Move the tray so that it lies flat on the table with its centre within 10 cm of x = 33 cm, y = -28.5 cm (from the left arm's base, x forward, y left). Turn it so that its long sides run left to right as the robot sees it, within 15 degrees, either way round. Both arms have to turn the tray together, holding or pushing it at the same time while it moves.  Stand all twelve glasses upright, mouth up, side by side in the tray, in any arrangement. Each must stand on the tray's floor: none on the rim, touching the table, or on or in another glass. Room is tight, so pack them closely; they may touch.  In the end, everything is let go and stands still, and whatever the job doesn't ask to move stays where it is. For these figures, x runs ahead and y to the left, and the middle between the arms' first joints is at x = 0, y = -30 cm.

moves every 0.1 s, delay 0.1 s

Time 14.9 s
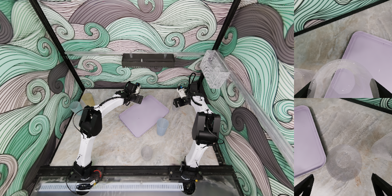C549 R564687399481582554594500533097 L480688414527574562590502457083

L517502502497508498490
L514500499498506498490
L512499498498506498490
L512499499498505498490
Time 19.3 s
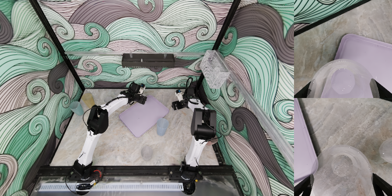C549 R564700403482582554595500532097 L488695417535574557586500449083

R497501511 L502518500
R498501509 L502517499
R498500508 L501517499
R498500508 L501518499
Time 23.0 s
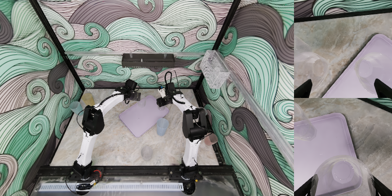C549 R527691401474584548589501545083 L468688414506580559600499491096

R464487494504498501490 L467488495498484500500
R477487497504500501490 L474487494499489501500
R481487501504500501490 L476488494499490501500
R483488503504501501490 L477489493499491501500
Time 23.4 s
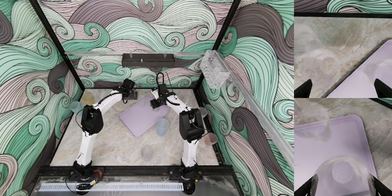C549 R516691398473584547587501549083 L462688415500581559600498503096

R482489504504501501490 L476491493498491501500
R483493503503500501490 L476492492498492502500
R484496502 L479492492498493502500
R491496503 L483492491498495502500
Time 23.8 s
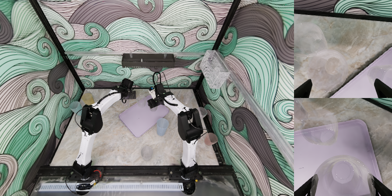C549 R511690398472583548587501550083 L458689416496581559599498510096

R493494504503501501490 L484492490498496502500
R492493504503501501490 L483492490498496502500
R490493504504501501490 L482492491498495502500
R488494504503501501490 L482491492498495502500
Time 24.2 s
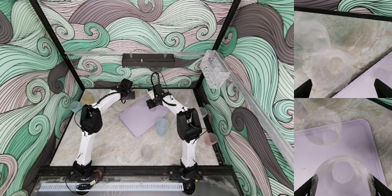C549 R509690398473583548587501549083 L456690416494582558599498513096

R489494504503501501490 L482490492498495502500
R493494505503501501490 L485490491498496502500
R497494504503501501490 L488490491498497502500
R499493505503501501490 L490489491499498502500
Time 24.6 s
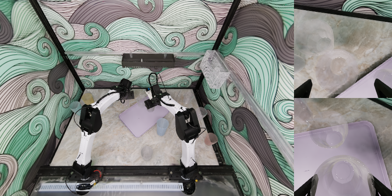C549 R506690398472583548587501549083 L454690416493582557599498515096

R499493505503500501490 L490489491
R499493505503500501490 L490489491
R499493505503500501490 L490489492
R499494504503500501490 L492489493
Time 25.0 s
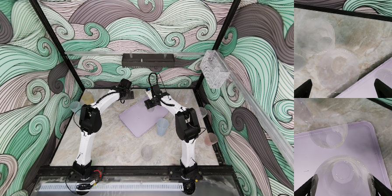C549 R506690398472583548587501549083 L453689415492582557599499516096

R500495503 L494493495
R500496502 L496499497
R501497501 L498504498
R501498500 L499505499
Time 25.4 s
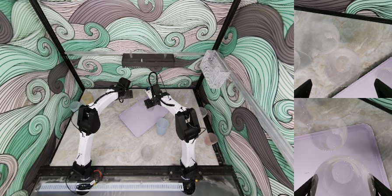C549 R506689399471582550587501549083 L451686414491582557599499517096

R501498499 L500505499
R500498499 L501504500
R500498499 L501503501
R500498499 L502500502
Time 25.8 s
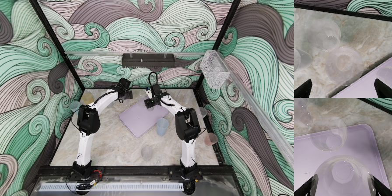C549 R506689399471582550587501549083 L451687414490582556599500517096

R501498499 L502500502
L502500502
L501500502
L501500502
L501500502
L501500502
L502500502
L501500502
L501501501
L501503500
L501503500
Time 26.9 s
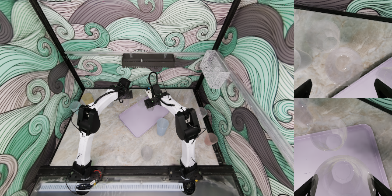C549 R506689399471582550587500549083 L451687414490582557599500517096

L501503500
L501503500
R500502499 L501503500
R500502499 L501503500
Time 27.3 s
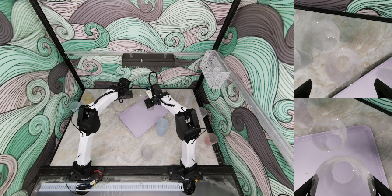C549 R506689399471582550587500549083 L451686414491582557599499517096

R498505499 L502513499
R496507499 L503523497
R494512500 L501534499
R492515500 L498535501
R490517500 L499529506
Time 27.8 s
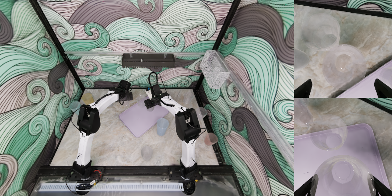C549 R506690399472582550587500549083 L451694414490582556598500517096

R492515501500501500490 L500520505
R493515502 L500515508
R495516503 L498511510
R496518503 L497509511
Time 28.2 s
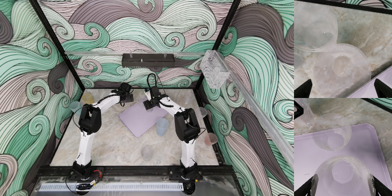C549 R504692398472581551587499549083 L452699415490582556598500517096

R496519502 L496506512
R496519502 L497502511
R496519501 L499500508
R496520501 L500500507
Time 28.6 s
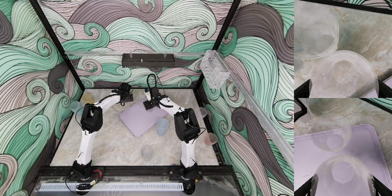C549 R504693399471580552587499549083 L450701419490582557598499519096

R497521501497501499490 L500501507
R497522501497501499490 L499502507
R497522501497501499490 L498503504498503500500
R497522500496500499490 L498503501497503500500
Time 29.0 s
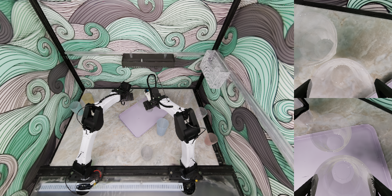C549 R504693399472580553587499549083 L451701421490581558598499519096

R497521500496500499490 L499502499497503500500
R497520500496500499490 L501502498498502500500
R497520500496500499490 L501503497497502500500
R497520500496500499490 L501503497497502500500
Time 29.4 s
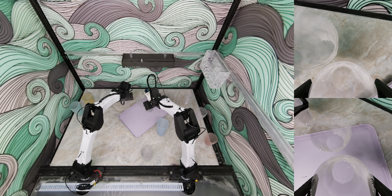C549 R504694399472580553587499549083 L450701422490581558598499518096

R497517500497500500490 L501503498498502500500
R497509500 L500502498
R498501501 L499502499
R499498501 L499501499
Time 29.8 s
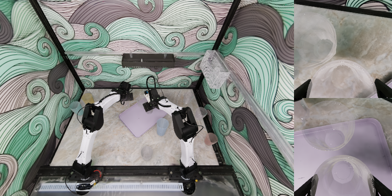C549 R503699399472582550587499549083 L451701421491582557599499516096

L499501499
hold
hold
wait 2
R500500499500500500515 L499501499499500500479
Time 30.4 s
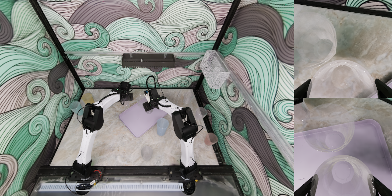C549 R503698399472582551587499549083 L450701421491582556599499516096

R500500499500500500515 L499500500500500500479
R501495498500500500511 L500499500500500500488
R502492496 L500499500500500500493
R504483494 L500495500500500500493
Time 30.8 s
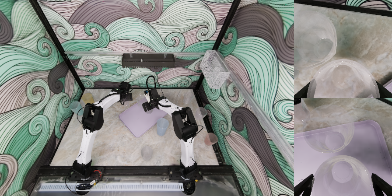C549 R503698399472581551587499549096 L450702421491582556599499516083

R505474491 L500490500500500500493
R509463483 L502482498500502500490
R513452478 L503474496500505500490
R517453470 L507468495501509500490
R521462462 L509463493502512499490
